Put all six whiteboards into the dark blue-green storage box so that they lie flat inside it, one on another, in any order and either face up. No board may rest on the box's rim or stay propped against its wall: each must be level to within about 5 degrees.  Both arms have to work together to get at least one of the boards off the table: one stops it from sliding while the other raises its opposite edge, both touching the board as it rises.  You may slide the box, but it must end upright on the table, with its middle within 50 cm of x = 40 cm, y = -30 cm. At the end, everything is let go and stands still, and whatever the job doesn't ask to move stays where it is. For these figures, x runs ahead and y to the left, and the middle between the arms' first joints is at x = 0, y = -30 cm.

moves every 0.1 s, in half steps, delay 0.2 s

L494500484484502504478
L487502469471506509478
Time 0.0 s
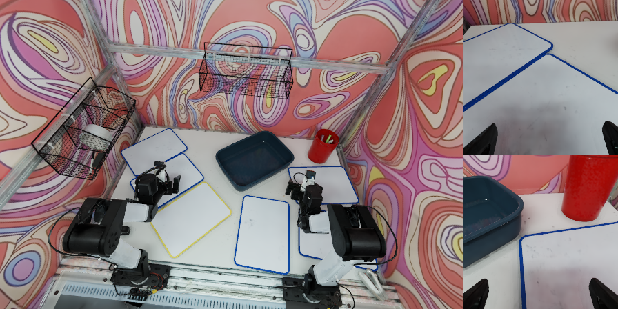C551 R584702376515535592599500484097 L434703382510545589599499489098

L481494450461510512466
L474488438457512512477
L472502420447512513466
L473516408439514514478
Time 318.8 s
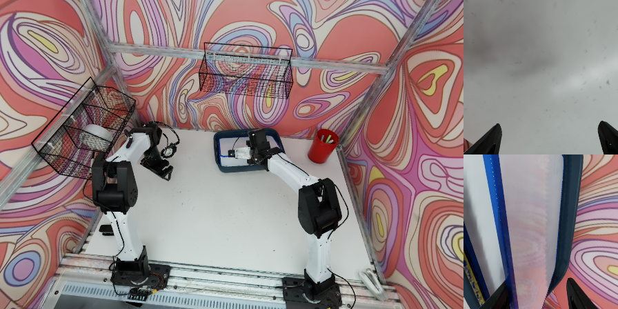C551 R527685407490569571493428569056 L425702381499600499584500445090

R574488396473498495510
R580502393478496496506
R582524393475494494509
R576536398477492494509
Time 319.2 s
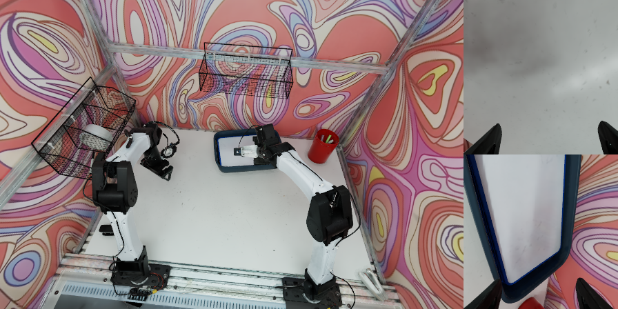C551 R536675397492573568495432573072 L425702381499600499584500445090

R573542404477490494505
R571542406481490496509
R569538410484490498509
R567538411486488497505
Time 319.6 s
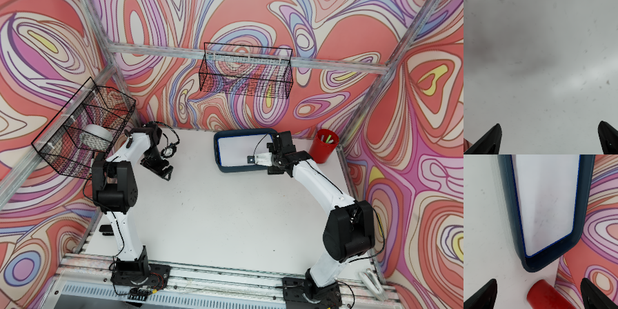C551 R549677386494576565495435576084 L425702381499600499584500445090

R563540411486488497500
R561542411486488499500
R559546412484488500500
R559548412484486500500
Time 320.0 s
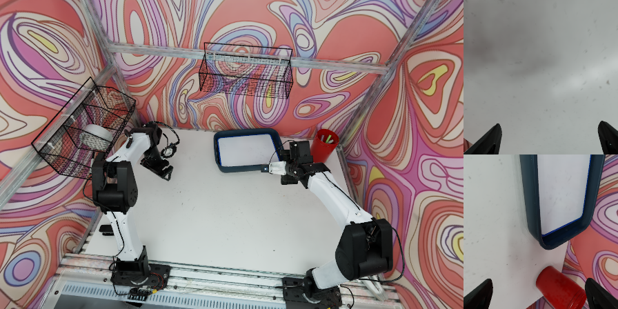C551 R562679377495575565496434575089 L425702381499600499584500445090

R554550414484486500500
R542550419484486502500
R529548427484486502500
R517544434484484504500
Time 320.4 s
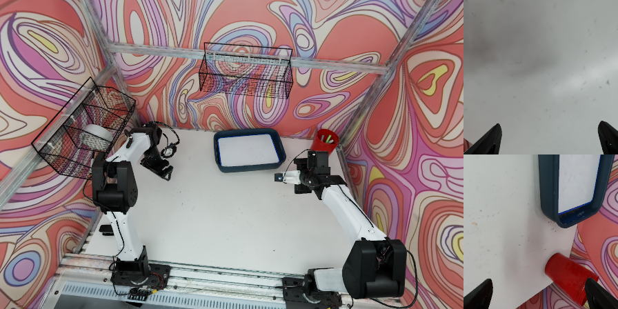C551 R572681370496575566496434575089 L425702381499600499584500445090

R510544439484486504500
R506542443482486504500
R500542446482488504500
R499542448482488504500
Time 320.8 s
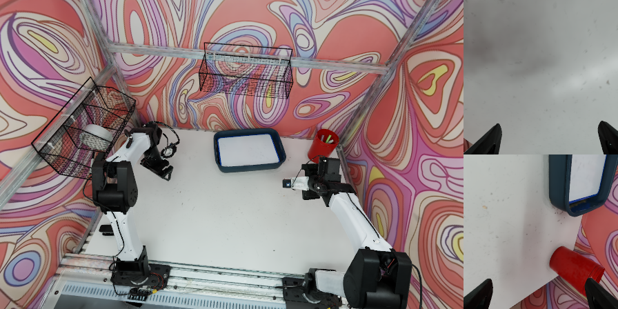C551 R579682366496575566495434575089 L425702381499600499584500445090

R496544446483488506500
R496544446483490506500
R496542446483490506500
R493540450483490506500
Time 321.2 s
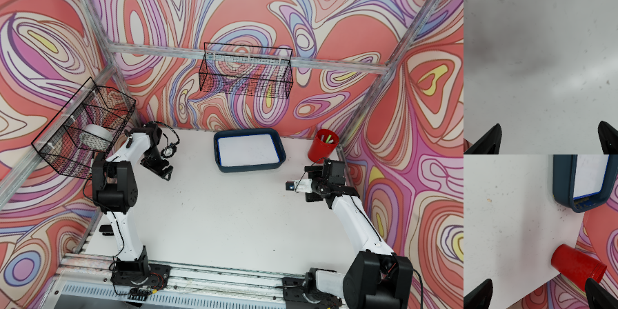C551 R582683364496575566494434575089 L425702381499600499584500445090

R489538453483490506500
R483538455483490506500
R481540456481490506500
R482540458481490506500
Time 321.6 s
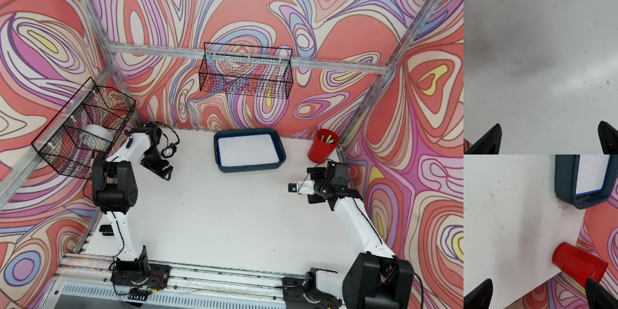C551 R583683363496575566493434574089 L425702381499600499584500445090

R482540458481492506500
R484536459483492506500
R489528467484496506500
R494516479490498503500
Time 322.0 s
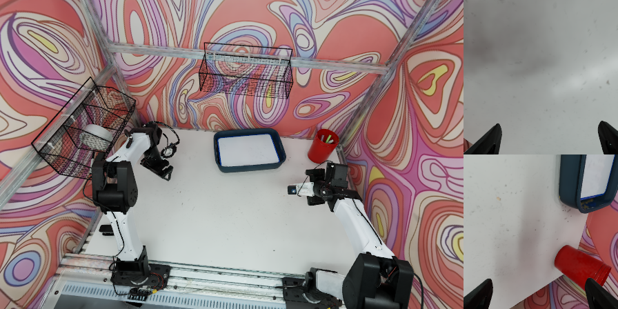C551 R582686360493577563492436576089 L425702381499600499584500445090

R497510488494500503500
R499506494
hold
hold
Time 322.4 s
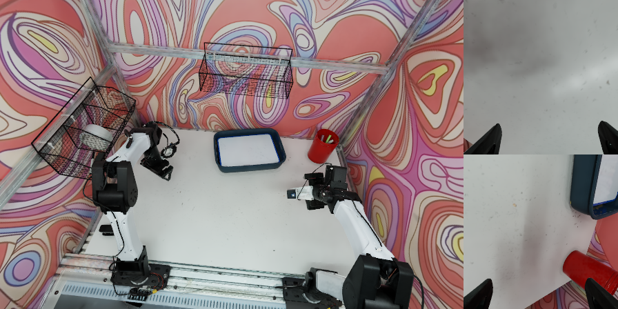C551 R581688358491579560492439579089 L425702381499600499584500445090

hold
hold
hold
hold
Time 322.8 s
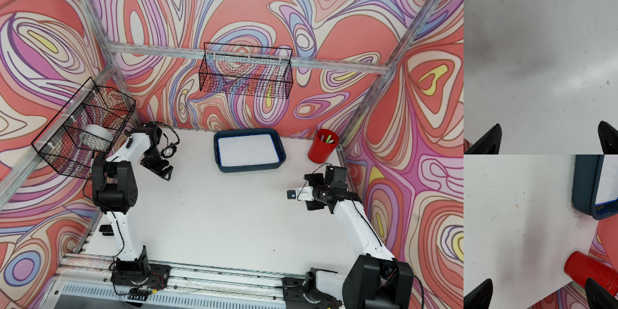C551 R581688357491580560492440579089 L425702381499600499584500445090

hold
hold
hold
hold
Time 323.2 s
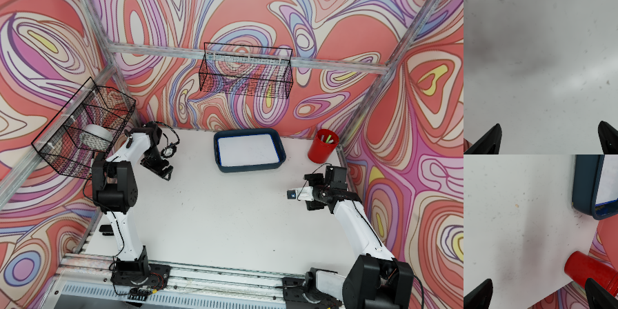C551 R581688357491580560492440579089 L425702381499600499584500445090

hold
hold
hold
hold
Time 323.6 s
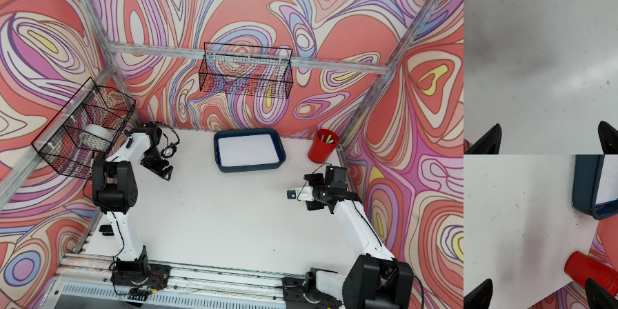C551 R581688357491580560492440579089 L425702381499600499584500445090

done
